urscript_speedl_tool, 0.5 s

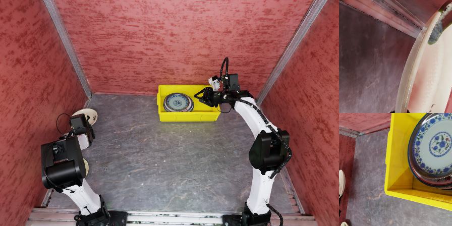R 175 648 632, -69 55 46, 67 73 13, 41. L -417 807 540, -35 63 69, -30 -78 55, 6. Camera 883, 3 78 63, 100 -4 0

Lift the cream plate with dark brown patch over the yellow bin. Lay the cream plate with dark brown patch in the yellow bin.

speedl(in_tool([-0.055, -0.006, 0.025, 0.11, -0.06, 0.11]), a=5) # right
rq_move(137) # right
speedl(in_tool([-0.207, 0.001, -0.136, 0.03, -0.61, 0.42]), a=5) # left
rq_move(255) # left
